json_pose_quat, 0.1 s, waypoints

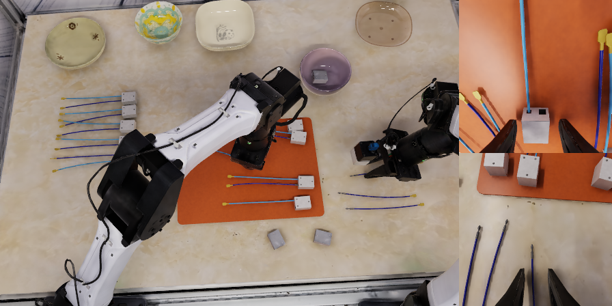R 300 -252 24, -6 55 -83, 99 13 1, 27. L 329 -4 23, -2 1 -100, 94 -33 -2, 43. Camera 6 12 853, 37 4 -93, 1 -100 -4
{"right": {"position": [0.300, -0.252, 0.024], "rotation": [0.215, -0.629, -0.721, -0.197], "gripper": 0.027}, "left": {"position": [0.329, -0.004, 0.023], "rotation": [0.010, -0.815, -0.580, 0.004], "gripper": 0.043}}

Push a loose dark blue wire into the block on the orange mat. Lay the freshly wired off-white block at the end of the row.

{"right": {"position": [0.296, -0.252, 0.008], "rotation": [0.225, -0.629, -0.720, -0.191]}, "left": {"position": [0.327, -0.008, 0.017], "rotation": [0.002, -0.813, -0.582, 0.002]}}
